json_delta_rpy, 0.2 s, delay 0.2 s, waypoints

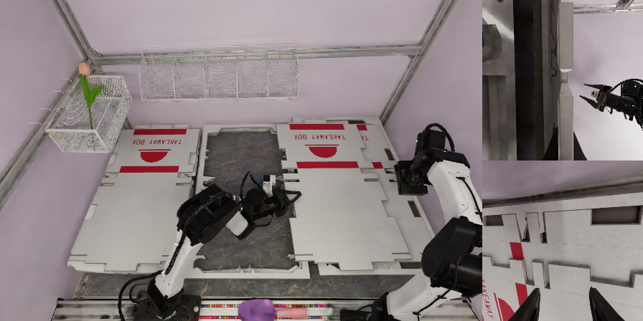R 392 -412 155, 34 -14 -93, -94 -4 -33, 49. L 367 -87 81, 47 -88 -5, 1 -5 100, 7. Camera -93 46 876, 60 8 -79, 9 -100 -3

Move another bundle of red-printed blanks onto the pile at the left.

{"right": {"position": {"x": 7.4, "y": 7.0, "z": 23.5}, "rotation": {"roll": 5.2, "pitch": -7.3, "yaw": 3.4}}, "left": {"position": {"x": 0.0, "y": 0.4, "z": 31.8}, "rotation": {"roll": -3.3, "pitch": -2.9, "yaw": 0.1}, "grip": 0.00}}
